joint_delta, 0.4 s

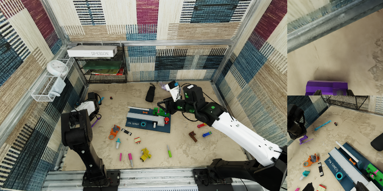R joints 37 73 71 -27 -14 14, 297 -32 304, 53 70 -48, 63 -70 -33, 52. L joints 10 106 67 -36 -30 -49, 356 459 54, 12 53 -84, 91 -40 -13, 28. Camera -109 69 863, 63 0 -78, -2 -100 -1

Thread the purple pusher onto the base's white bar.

R500500500500500500501 L508517490540521518499
